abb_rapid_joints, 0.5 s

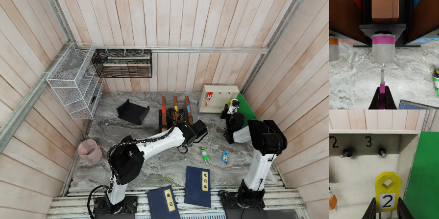R joints -1 117 44 71 10 -1, 505 -350 134, 98 -20 -5, -20 -98 2, 30. L joints -58 111 93 -60 -23 -57, 272 -10 131, 42 5 -91, 2 -100 -5, 5. Camera -106 90 878, 62 -3 -78, -4 -100 1
T_ROB_R: MoveAbsJ [-1.5,117.2,43.8,71.2,9.6,-1.0], vmax, fine, tool0;
T_ROB_R: g_MoveTo 30.0;
T_ROB_L: MoveAbsJ [-57.8,111.5,92.8,-60.4,-22.8,-56.6], vmax, fine, tool0;
T_ROB_L: g_MoveTo 5.3;

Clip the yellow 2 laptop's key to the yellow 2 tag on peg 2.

T_ROB_R: MoveAbsJ [-1.5,114.6,42.3,73.3,9.6,-0.9], vmax, fine, tool0;
T_ROB_R: g_MoveTo 0.0;
T_ROB_L: g_MoveTo 0.0;
